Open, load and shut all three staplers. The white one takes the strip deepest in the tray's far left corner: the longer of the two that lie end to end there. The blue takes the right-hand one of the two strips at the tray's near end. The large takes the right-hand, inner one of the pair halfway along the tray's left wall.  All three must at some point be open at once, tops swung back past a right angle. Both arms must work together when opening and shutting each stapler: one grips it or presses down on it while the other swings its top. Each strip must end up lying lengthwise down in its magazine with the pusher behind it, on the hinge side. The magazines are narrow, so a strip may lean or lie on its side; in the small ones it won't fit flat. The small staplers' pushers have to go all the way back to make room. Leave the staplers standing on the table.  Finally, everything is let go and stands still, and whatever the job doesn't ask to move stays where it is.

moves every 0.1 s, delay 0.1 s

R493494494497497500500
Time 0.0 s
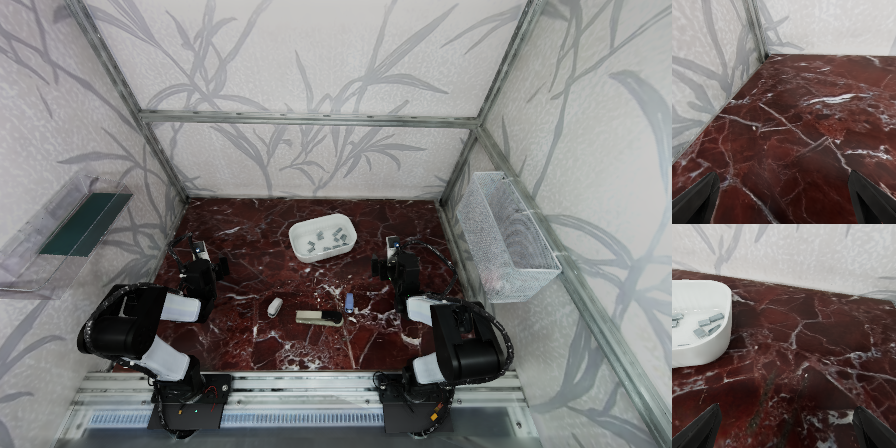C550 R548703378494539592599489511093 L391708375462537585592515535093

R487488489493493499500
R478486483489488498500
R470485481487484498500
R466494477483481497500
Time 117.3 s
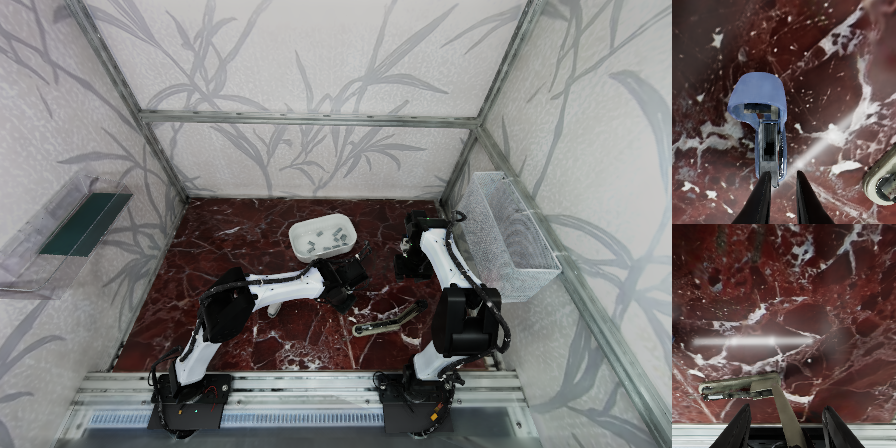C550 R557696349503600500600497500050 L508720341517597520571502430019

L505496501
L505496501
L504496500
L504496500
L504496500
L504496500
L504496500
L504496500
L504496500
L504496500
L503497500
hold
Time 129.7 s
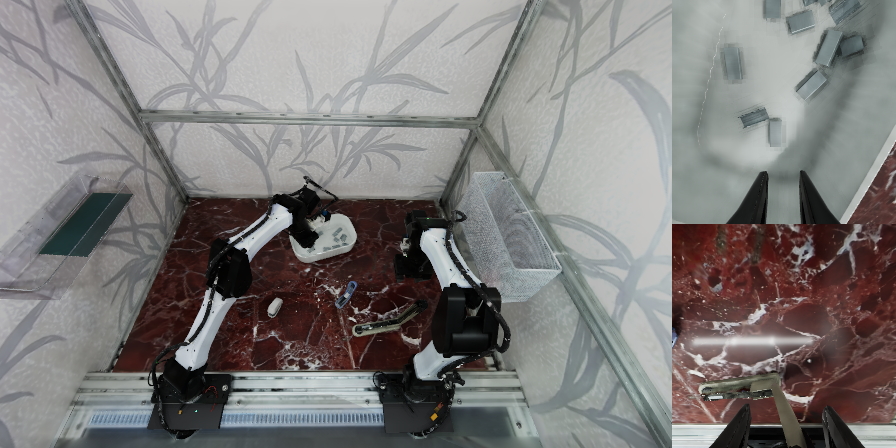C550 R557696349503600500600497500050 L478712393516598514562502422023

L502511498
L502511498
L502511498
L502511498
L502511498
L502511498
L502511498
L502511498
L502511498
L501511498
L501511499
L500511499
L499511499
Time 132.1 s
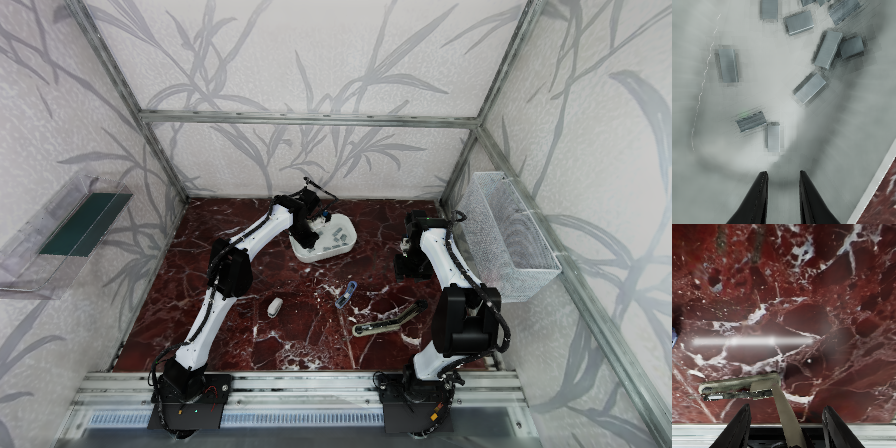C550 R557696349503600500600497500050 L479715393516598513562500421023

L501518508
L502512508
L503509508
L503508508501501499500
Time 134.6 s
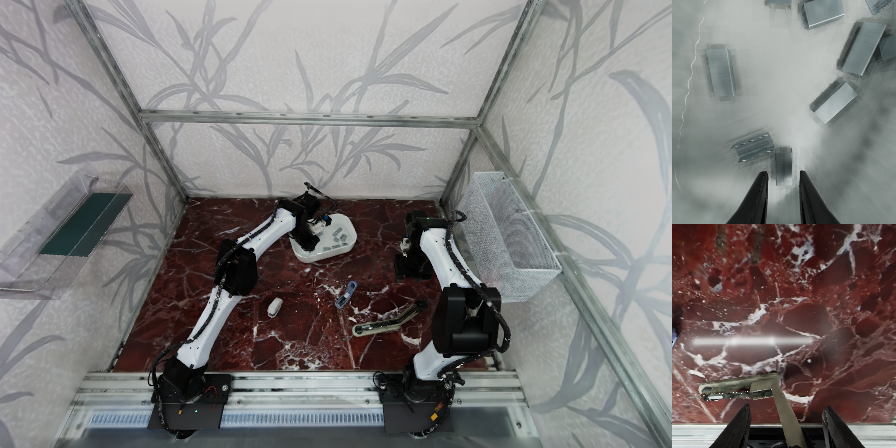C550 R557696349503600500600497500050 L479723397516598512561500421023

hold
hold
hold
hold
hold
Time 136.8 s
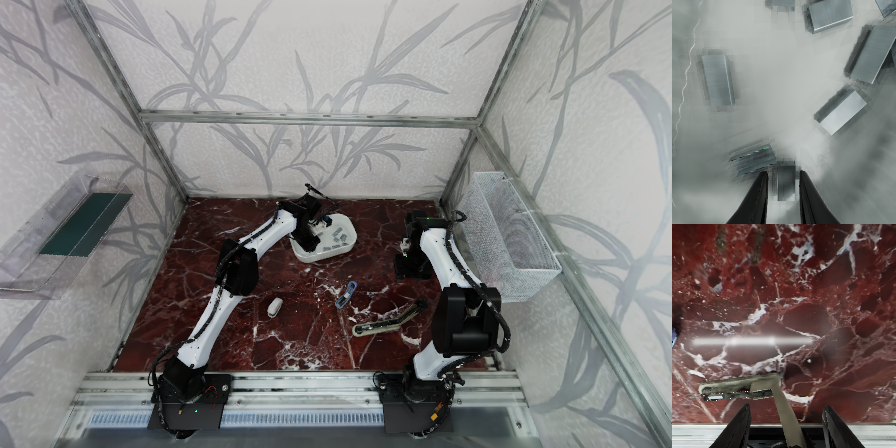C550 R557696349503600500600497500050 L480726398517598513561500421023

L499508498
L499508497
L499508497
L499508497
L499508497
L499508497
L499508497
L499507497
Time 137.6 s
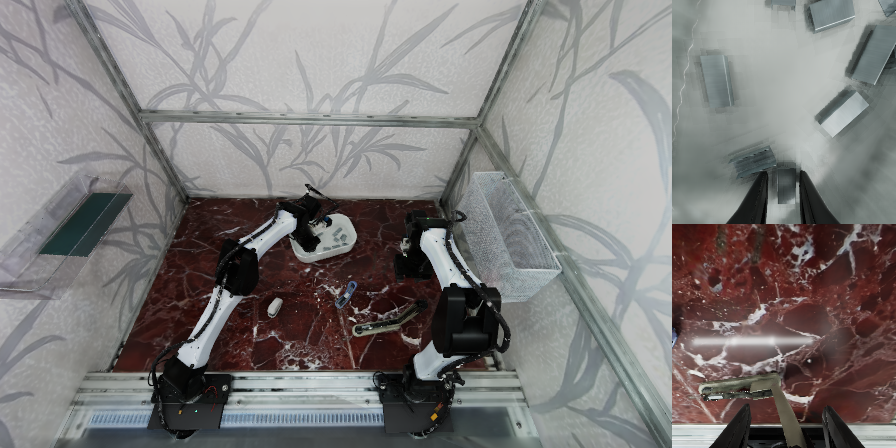C550 R557696349503600500600497500050 L480726398517598513561500421023

L500500500500500500500
hold
L500499500
L500498500
L500497499
L499496499
L499495499
L499494499
L499494498
L499493498
L499492498
L499491498
L498490498
L498489497
L498489497500500500495
L499489497500500500495
L499489497500500500494
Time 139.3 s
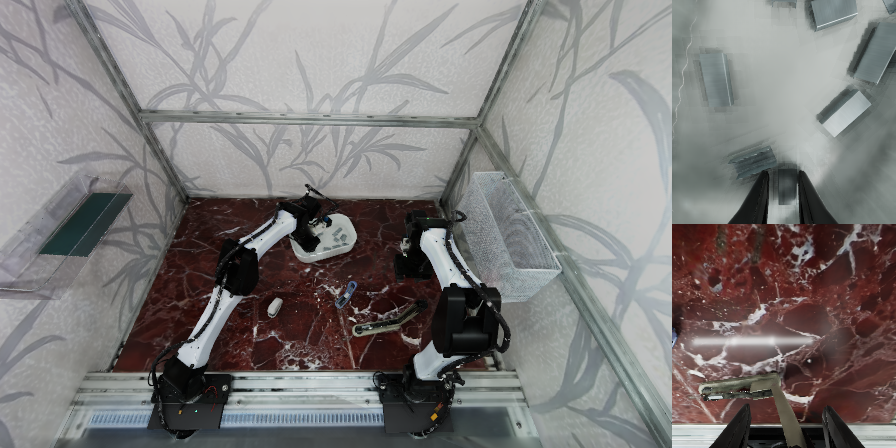C550 R557696349503600500600497500050 L479727398517598513561500421020

L499489497500500500494
L499489497500500500494
L499489497500500500495
L499489497500500500495
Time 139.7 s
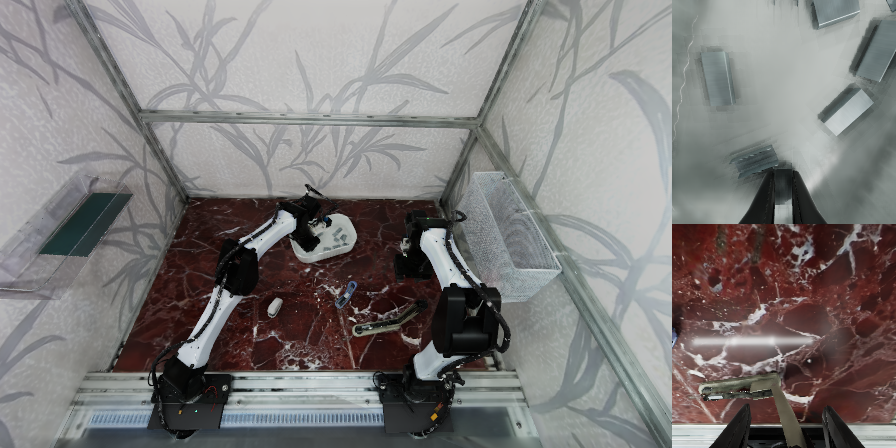C550 R557696349503600500600497500050 L479727398516598512561500421013

L500489497500500500495
L500489498501500500495
L500489499501500500495
L500489500501500499507
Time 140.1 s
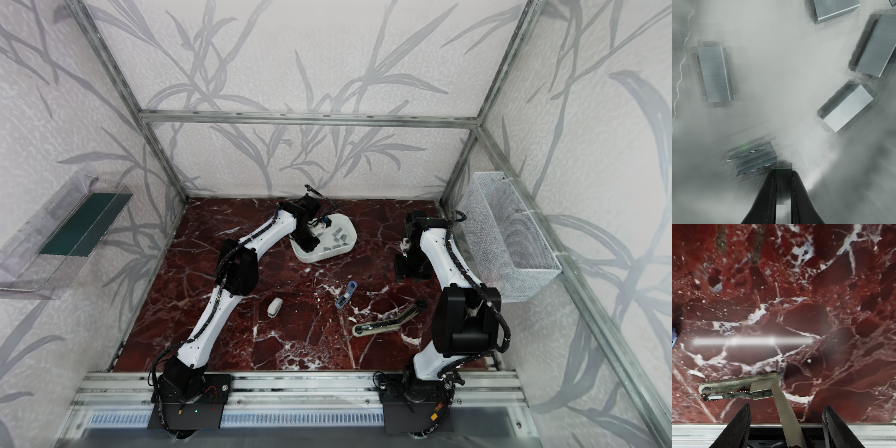C550 R557696349503600500600497500050 L479726397516598511561499421011

L500489500
L500489500
L501489500
L501489500
L501489500
L501489500
L501489500
L501490500
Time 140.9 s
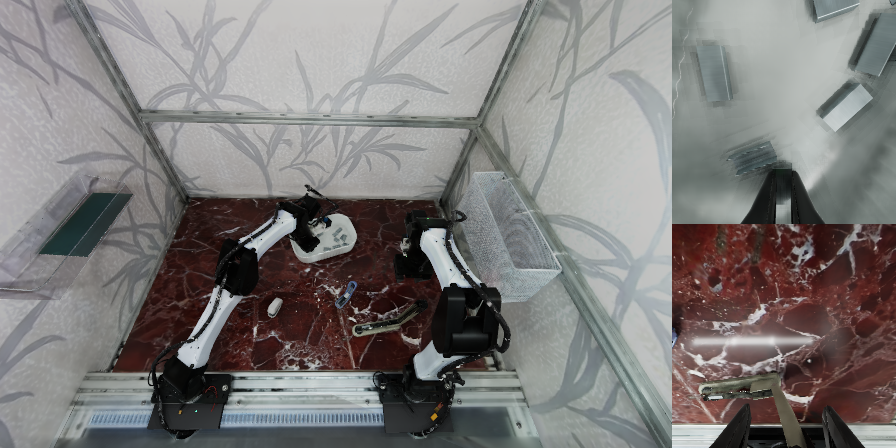C550 R557696349503600500600497500050 L479726397516598511561499421011

L501490501
L501490502
L502491502
L502491503
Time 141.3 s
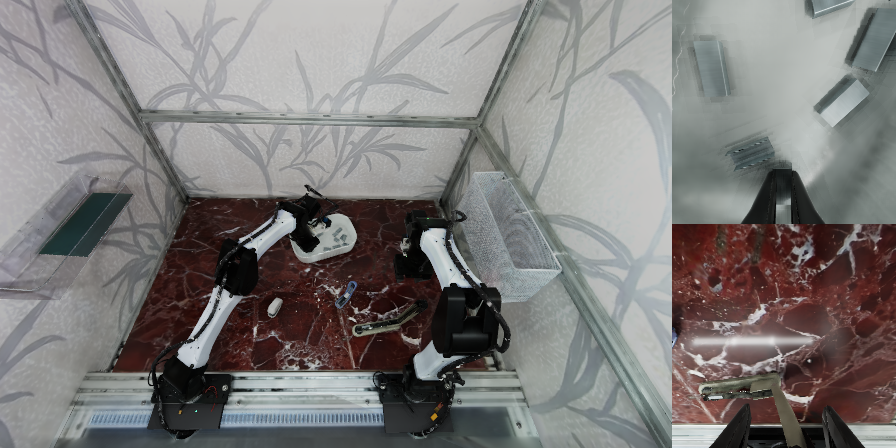C550 R557696349503600500600497500050 L479726396516598510561498421011

L502491503
L502491503
L502491503
L502491504
L502491504
L502491504
L502491504
L502491504
L502492504
L502494503
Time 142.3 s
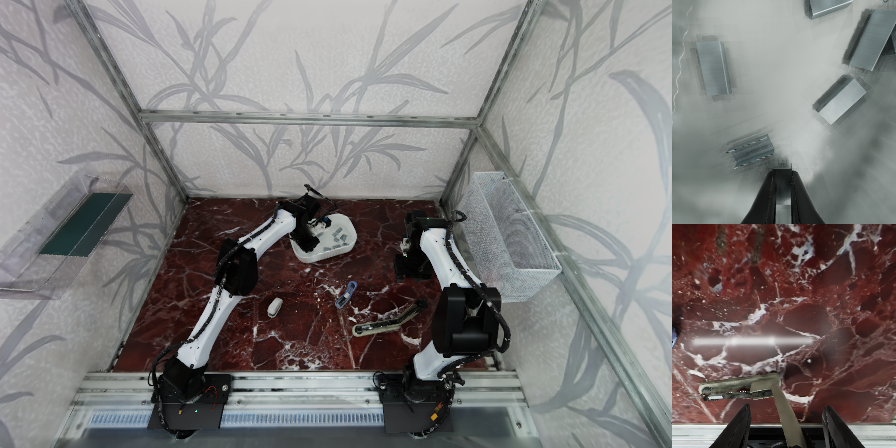C550 R557696349503600500600497500050 L479725396516598511561499421011

L502497503
L501499502
L502500502
L501500502
L501495501
L500489499
L499483497
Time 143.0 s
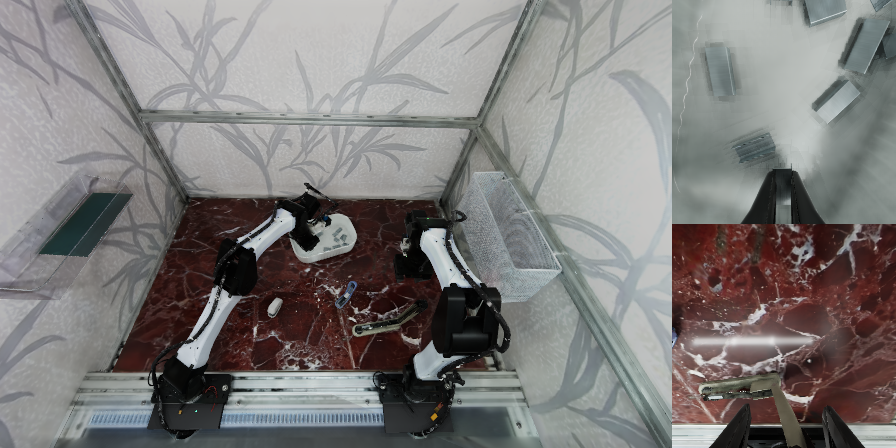C550 R557696349503600500600497500050 L479724397516598511561499421011

L498478496
L497474493
L497474492
L498469489
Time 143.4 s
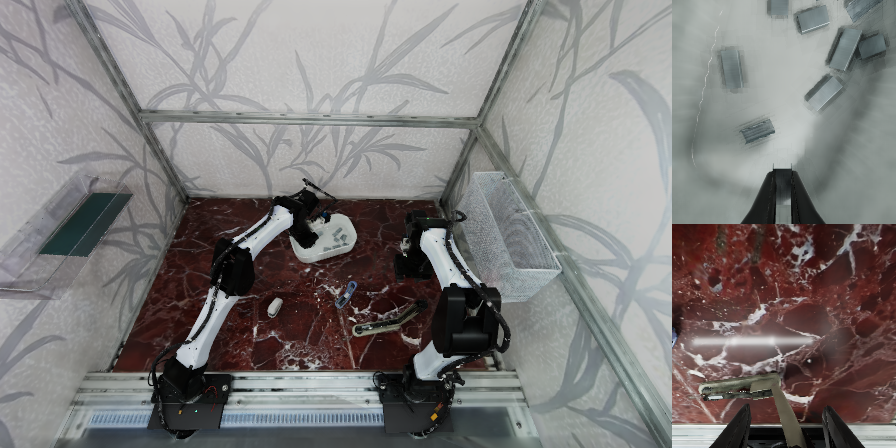C550 R557696349503600500600497500050 L478717395517598512561499421011

L499465487
L505462478501498500500
L511462470501497500500
L519475462501497500500
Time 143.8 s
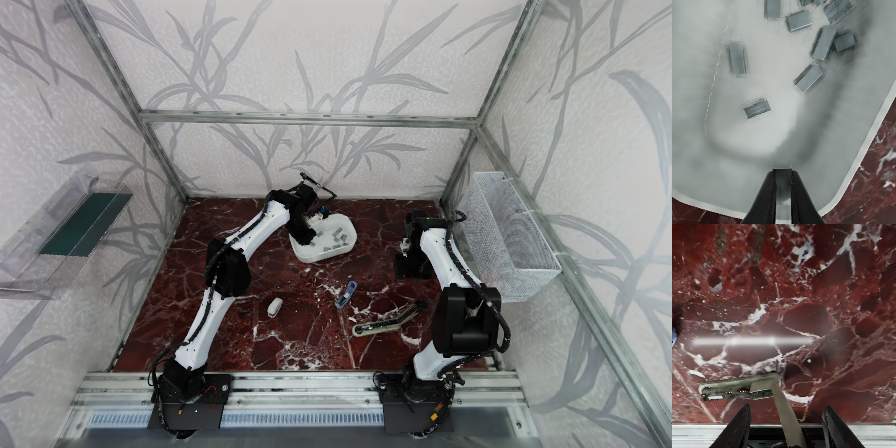C550 R557696349503600500600497500050 L477706391517598513562499421011

L523491460500496501500
L522505465500494502500
L524513473501493501500
L525515476503492501500
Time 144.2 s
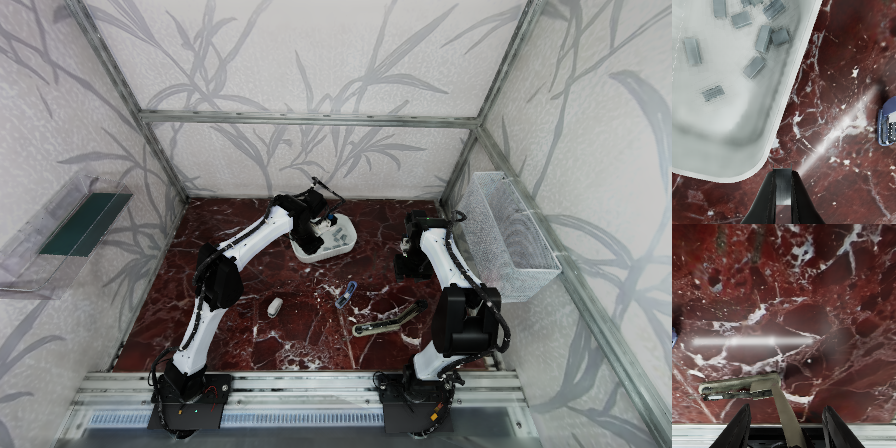C550 R557696349503600500600497500050 L484700377518598511561498421011

L526514477504492500500
L528512477505492499500
L529512477505492499500
L529512478505491499500
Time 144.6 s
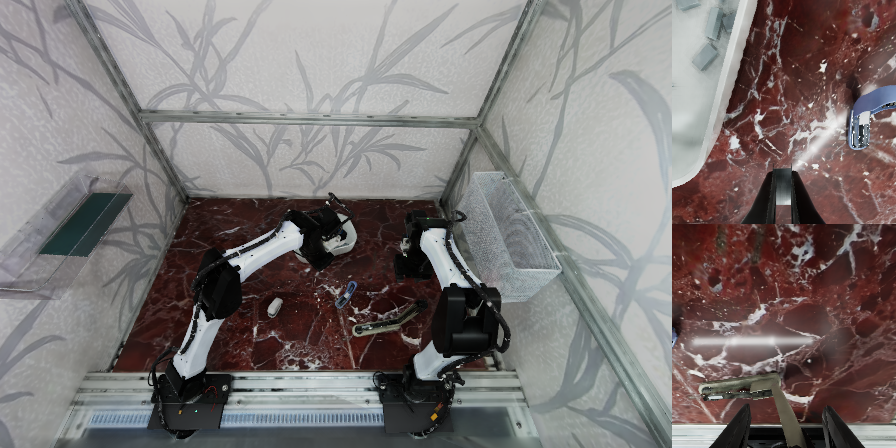C550 R557696349503600500600497500050 L492704364516598511564498423011

L528514478505491499500
L527516477504491499500
L526516477504492499500
L519511488504493499500
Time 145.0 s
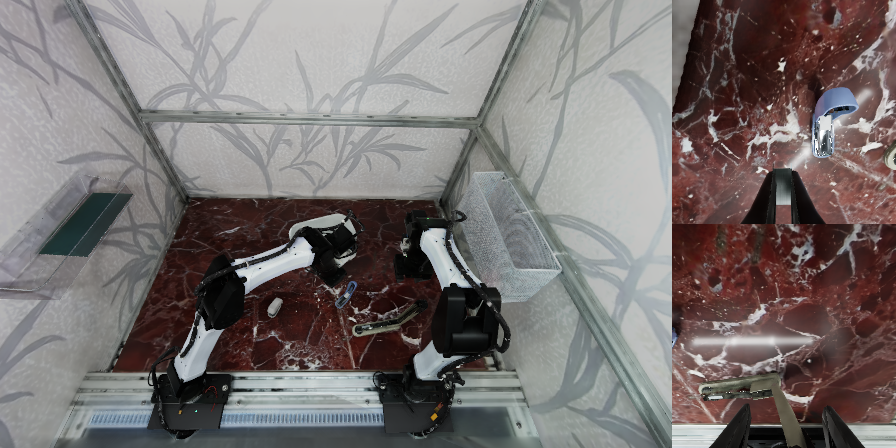C550 R557696349503600500600497500050 L501708353516598513566499425011

L516512491504493499500
L513514494504493500500
L511517493504494501500
L511517494504495501500
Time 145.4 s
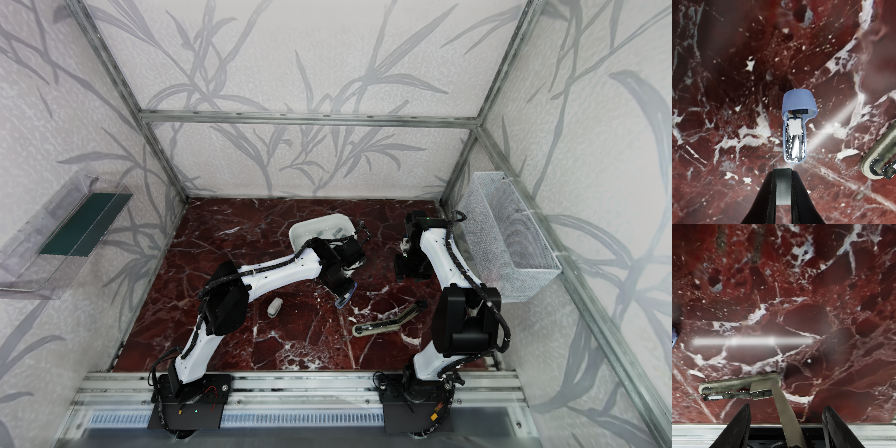C550 R557696349503600500600497500050 L506711348517597514569499427011

L510516495503496501500
L506518499503496501500
L502520503503496502500
L500522504502496502500
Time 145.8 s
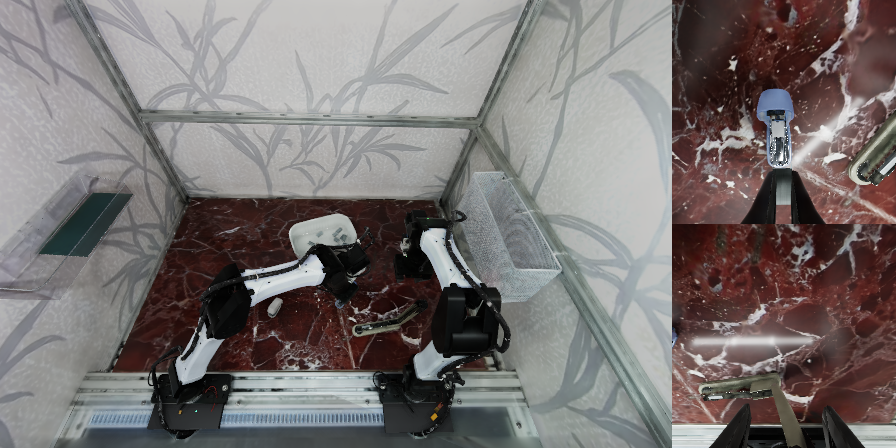C550 R557696349503600500600497500050 L509712345518597516569498428011

L501521504502497502500
L502522503502497502500
L502523503502498502500
L502522502502498503500
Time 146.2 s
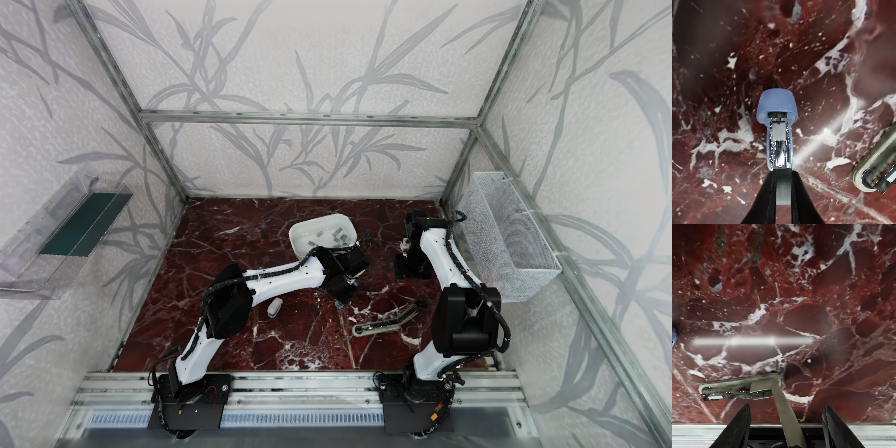C550 R557696349503600500600497500050 L509714345518597516571498429011

L501520503502498503500
L501518503502498503500
L500518503502498503500
L499519503501498504500
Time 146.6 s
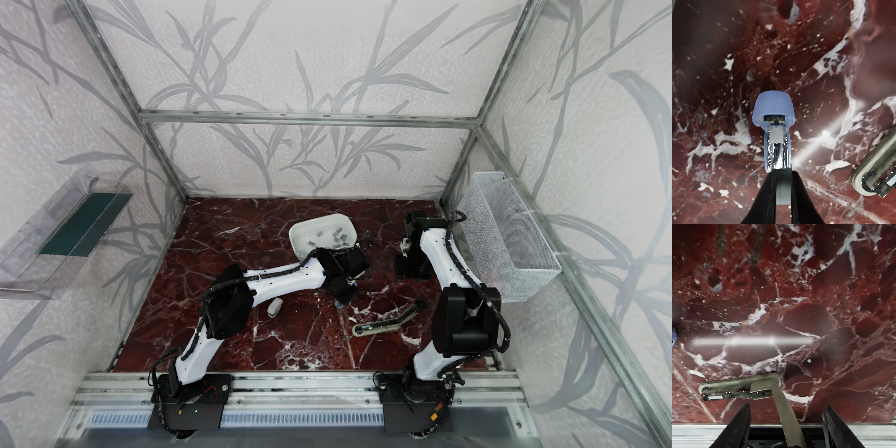C550 R557696349503600500600497500050 L510715345519597517570498429011

L499519503501498504500
L499518503501498504500
L499518503501498504500
L499518503501498504500
L499518503501498504500
L499518503501498504500
L499517502501498503500
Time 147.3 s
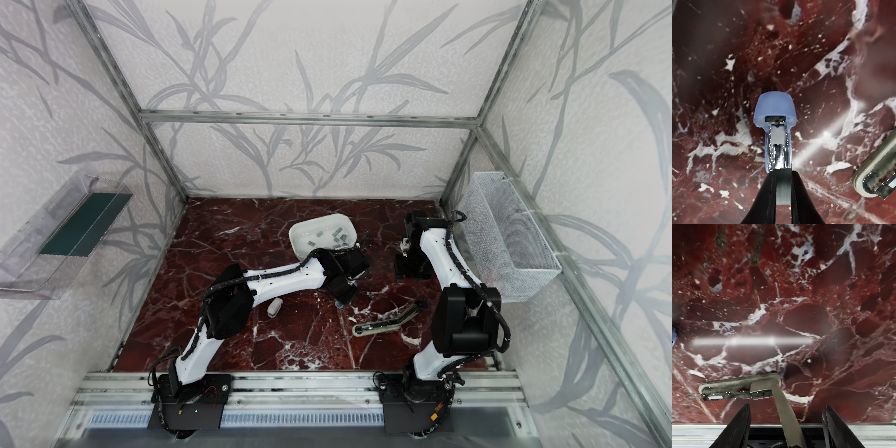C550 R557696349503600500600497500050 L509716345518597517571499429011

L500514501
L501507501
L500504501
L499504500
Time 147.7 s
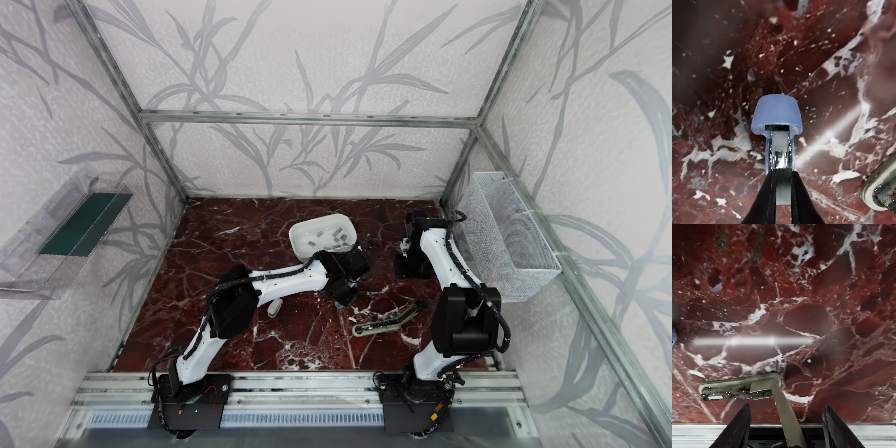C550 R557696349503600500600497500050 L510718345517597518572501430011

L499504500
L499504500
L499504500
L499504500
L499504500
L499504500
L499504500
L499504499
L499503499
L499503499
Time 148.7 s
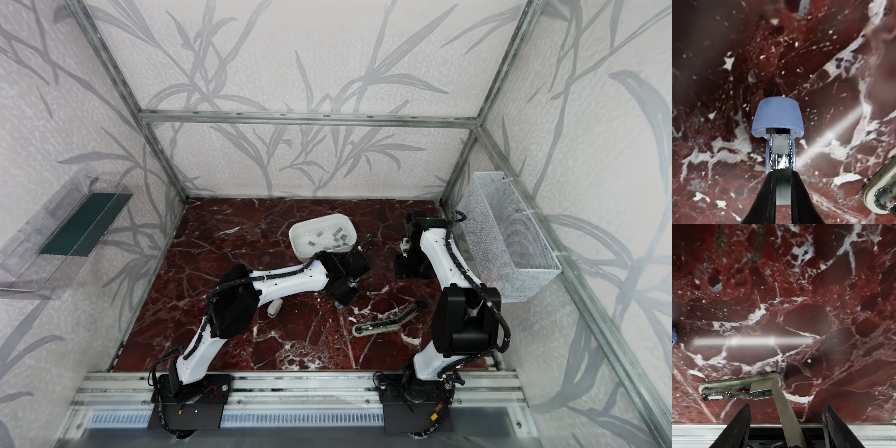C550 R557696349503600500600497500050 L510719346516597519572501431011

L499502499
L499502499
L499505499
L499507498
L499507498
L499508498
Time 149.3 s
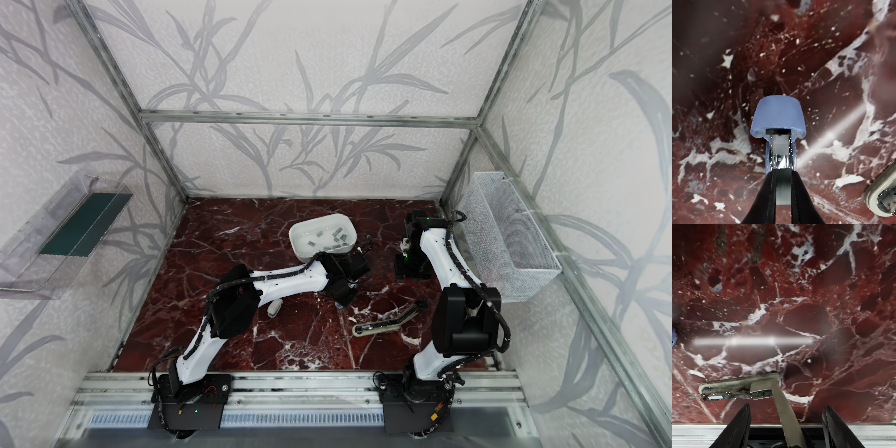C550 R557696349503600500600497500050 L509720345516597518572501431011

L500507498
L500506498
L500504499
L501502499
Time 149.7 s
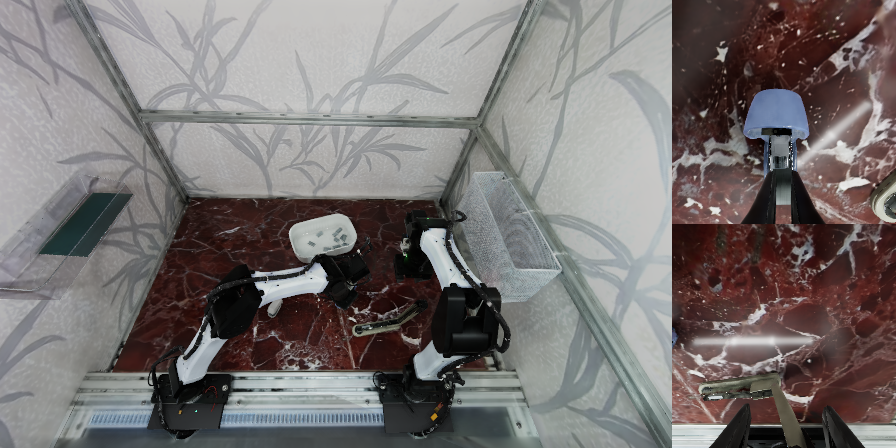C550 R557696349503600500600497500050 L509722345516597518572501431011

hold
hold
hold
L499501499500501501514
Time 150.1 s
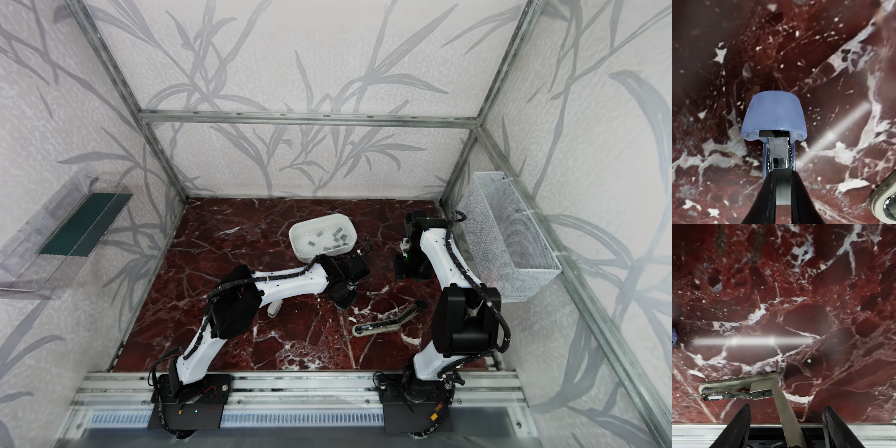C550 R557696349503600500600497500050 L509722345516597519572501431011

L499501500500501501512
L499501500500501501507
hold
hold
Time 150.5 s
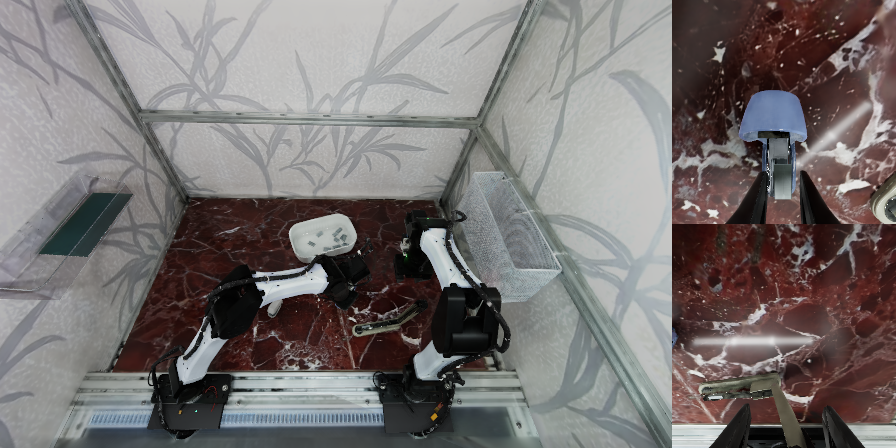C550 R557696349503600500600497500050 L509723345516597518572501431024

hold
L500494500
L500489500
L500479500
L501469501
L503471501
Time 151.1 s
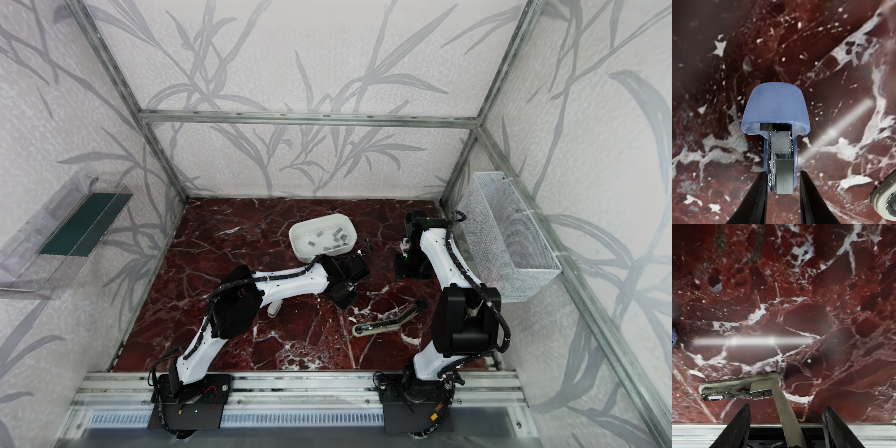C550 R557696349503600500600497500050 L509722344514597518572502431024

L502477501
L500484500
L501485500
L502484501
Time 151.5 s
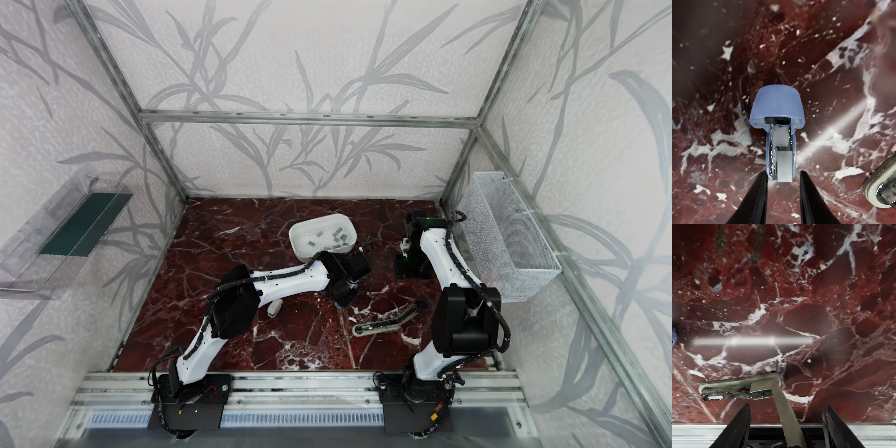C550 R557696349503600500600497500050 L508719344513598517572502431024

L503484501501500497500
L503484502501500497500
L503484502501500497500
L503484502501500497500
L503484502502500497500
L503484502502500497500
L504484502502500497500
L503484502502500497500
L503484502501500497500
L503484502502500497500
L504484502502500497500
L504484502502500497500
L504484502502500497500
L504484502502501497500
L504484502502501497500
L504484502502500497500
L504484502502500497500
L504484502502500497500
L504484502502500497500
L504484502502500497500
L503485502502500497500
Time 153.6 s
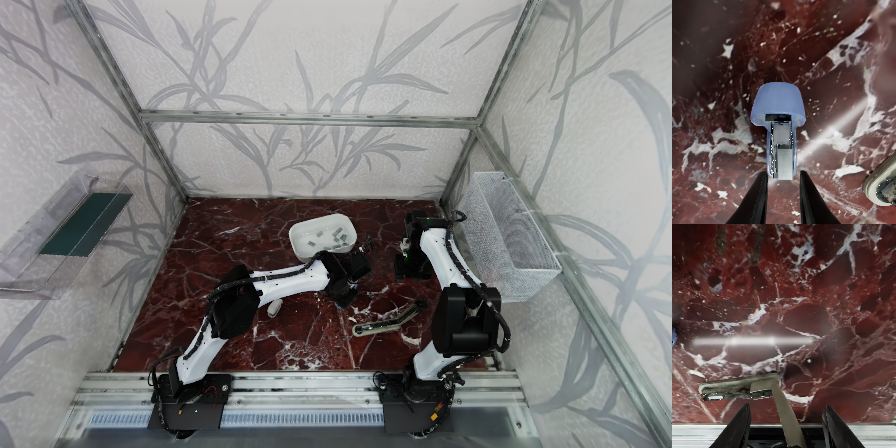C550 R557696349503600500600497500050 L508719344513598517572502431024

L502487501
L502490501
L501493500
L501495500
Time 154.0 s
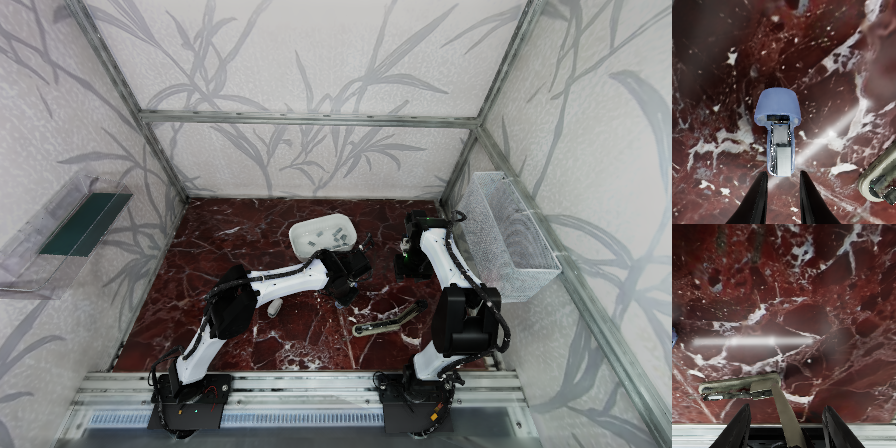C550 R557696349503600500600497500050 L509716345515597518572502431024

L501495500
L500495500
L501498501500500499495
L501502502500500499495
L501504503500500499494
L501507504500500499494
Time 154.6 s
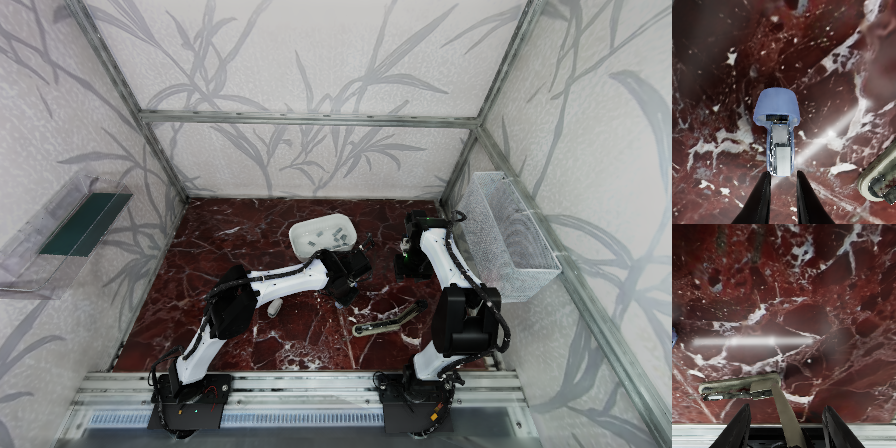C550 R557696349503600500600497500050 L509716345515597518572502430018

L501508504500500499494
L501511504500500499495
L500514504500500499495
L499514503500500500495
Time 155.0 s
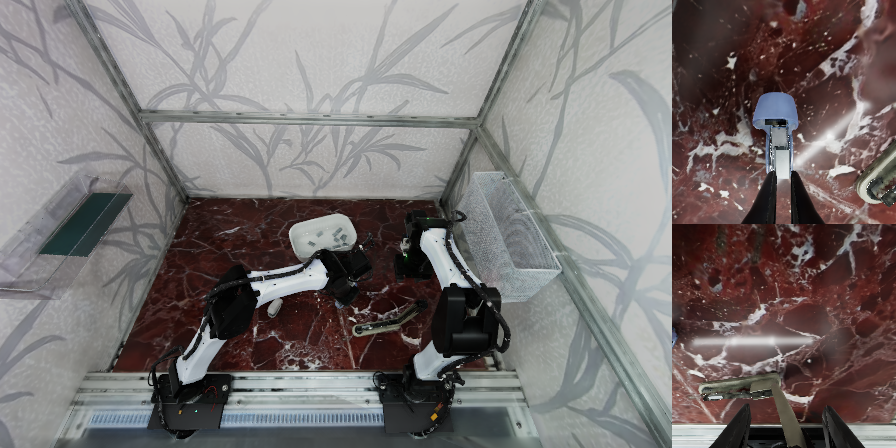C550 R557696349503600500600497500050 L510716345516597519572502431010

L498515501
L497514501
L496514500
L496514500
